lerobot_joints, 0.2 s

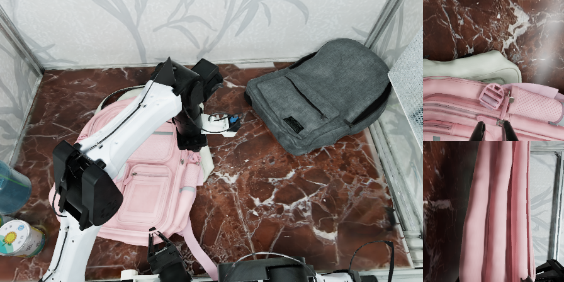R joints 91 128 46 66 63 -76, 139 115 64, 89 44 -13, 11 7 99, 40. L joints -39 134 131 -86 5 47, 345 13 133, -4 -7 -100, -100 -8 4, 14. Camera -7 -26 789, 48 0 -87, -4 -100 -2
{"right_j1.pos": 91.5, "right_j2.pos": 128.2, "right_j3.pos": 46.5, "right_j4.pos": 65.7, "right_j5.pos": 63.3, "right_j6.pos": -76.4, "right_grip.pos": 43, "left_j1.pos": -38.5, "left_j2.pos": 133.6, "left_j3.pos": 131.3, "left_j4.pos": -86.2, "left_j5.pos": 4.7, "left_j6.pos": 46.6, "left_grip.pos": 16}

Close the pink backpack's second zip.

{"right_j1.pos": 91.5, "right_j2.pos": 128.2, "right_j3.pos": 46.5, "right_j4.pos": 65.7, "right_j5.pos": 63.3, "right_j6.pos": -76.4, "right_grip.pos": 1, "left_j1.pos": -37.7, "left_j2.pos": 132.5, "left_j3.pos": 131.5, "left_j4.pos": -87.8, "left_j5.pos": 4.2, "left_j6.pos": 35.6, "left_grip.pos": 14}
